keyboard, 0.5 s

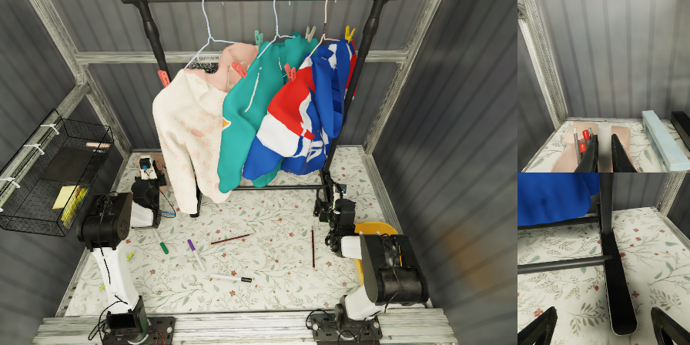R 257 806 520, 7 43 90, 99 5 -10, 92. L -428 741 661, -21 -8 98, 97 11 21, 11. Camera 889, -1 77 64, 100 1 0

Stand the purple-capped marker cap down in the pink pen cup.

L> z13
